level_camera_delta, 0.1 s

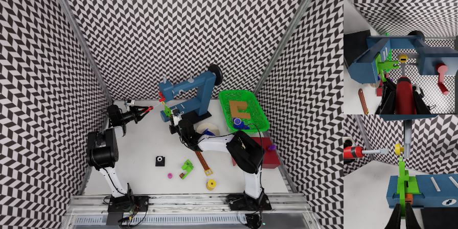R -12 712 541, -46 23 86, 88 2 47, 9. L -158 659 568, 89 0 46, 0 -100 0, 22. Camera 884, -1 78 63, 100 2 0

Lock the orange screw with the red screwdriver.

R499502506500500499491 L500500500500500500478
